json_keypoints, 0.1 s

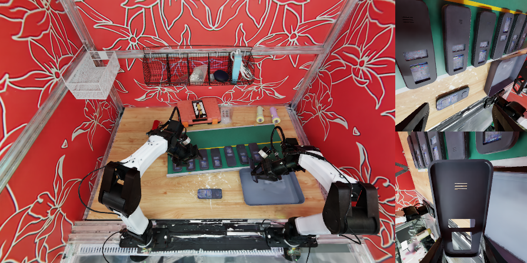R 230 -184 111, 0 74 -67, -3 -67 -74, 46. L 297 95 121, -2 -59 -81, 11 -81 58, 76. Camera -99 63 864, 61 2 -79, 0 -100 -2
{"right": {"points": [230.5, -272.7, 191.7, 231.3, -161.6, 135.6, 229.0, -205.9, 86.7]}, "left": {"points": [299.7, 165.0, 218.5, 302.5, 55.7, 149.4, 292.1, 133.4, 93.4]}}

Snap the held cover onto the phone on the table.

{"right": {"points": [244.1, -238.5, 182.0, 244.5, -125.8, 139.4, 244.0, -134.9, 120.5]}, "left": {"points": [294.2, 169.6, 212.6, 297.1, 44.6, 178.8, 292.8, 103.4, 101.3]}}
